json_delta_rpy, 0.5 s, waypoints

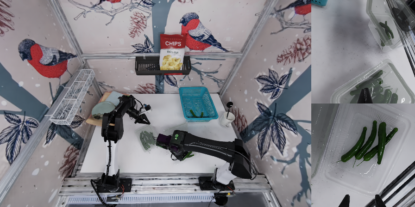R 149 -78 129, 17 -19 -97, -75 -66 -1, 28. L 357 105 124, -33 -79 -52, -91 11 41, 0. Camera -107 60 898, 64 -1 -77, -2 -100 0

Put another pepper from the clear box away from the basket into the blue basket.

{"right": {"position": {"x": 32.9, "y": -66.6, "z": -80.7}, "rotation": {"roll": -1.0, "pitch": 0.6, "yaw": -12.9}, "grip": 0.23}, "left": {"position": {"x": 0.0, "y": 0.1, "z": 0.1}, "rotation": {"roll": 0.0, "pitch": 0.0, "yaw": -0.1}}}
